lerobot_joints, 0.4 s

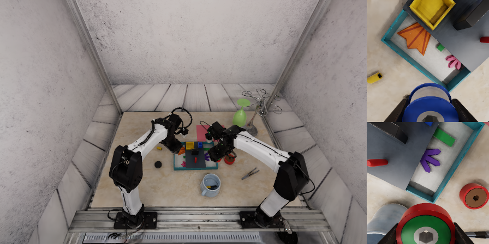R joints 37 96 80 -66 1 6, 277 -108 137, 14 7 -99, 51 -86 1, 62. L joints -27 104 88 -64 5 19, 328 125 129, 11 -14 -98, -72 -69 2, 49. Camera -144 76 886, 67 0 -74, 0 -100 0
{"right_j1.pos": 36.6, "right_j2.pos": 96.1, "right_j3.pos": 80.5, "right_j4.pos": -66.1, "right_j5.pos": 1.0, "right_j6.pos": 5.6, "right_grip.pos": 64, "left_j1.pos": -27.4, "left_j2.pos": 103.5, "left_j3.pos": 87.7, "left_j4.pos": -64.4, "left_j5.pos": 5.0, "left_j6.pos": 19.5, "left_grip.pos": 52}

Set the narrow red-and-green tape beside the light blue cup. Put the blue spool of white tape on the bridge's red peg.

{"right_j1.pos": 32.1, "right_j2.pos": 86.4, "right_j3.pos": 65.3, "right_j4.pos": -58.2, "right_j5.pos": 0.2, "right_j6.pos": 1.0, "right_grip.pos": 22, "left_j1.pos": -35.7, "left_j2.pos": 101.9, "left_j3.pos": 87.2, "left_j4.pos": -63.2, "left_j5.pos": 2.5, "left_j6.pos": 9.0, "left_grip.pos": 7}
